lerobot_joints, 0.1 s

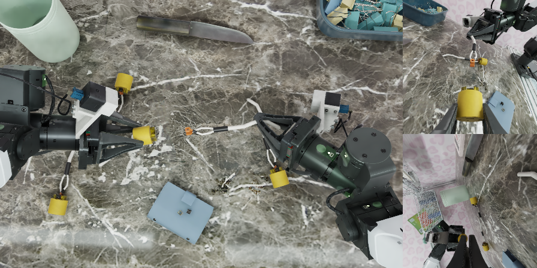R joints 15 91 30 38 -34 88, 354 -114 118, 60 73 -33, -37 -12 -92, 5. L joints -7 106 58 -19 71 41, 327 99 121, 0 -96 -29, -91 -12 39, 31. Camera 225 4 768, 16 -2 -99, -1 -100 2
{"right_j1.pos": 14.7, "right_j2.pos": 90.9, "right_j3.pos": 29.6, "right_j4.pos": 38.5, "right_j5.pos": -33.6, "right_j6.pos": 88.4, "right_grip.pos": 6, "left_j1.pos": -7.3, "left_j2.pos": 105.7, "left_j3.pos": 58.3, "left_j4.pos": -18.7, "left_j5.pos": 71.3, "left_j6.pos": 41.5, "left_grip.pos": 33}

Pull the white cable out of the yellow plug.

{"right_j1.pos": 14.4, "right_j2.pos": 91.2, "right_j3.pos": 29.5, "right_j4.pos": 38.9, "right_j5.pos": -34.3, "right_j6.pos": 88.4, "right_grip.pos": 0, "left_j1.pos": -7.3, "left_j2.pos": 105.7, "left_j3.pos": 58.3, "left_j4.pos": -18.8, "left_j5.pos": 71.3, "left_j6.pos": 41.6, "left_grip.pos": 0}
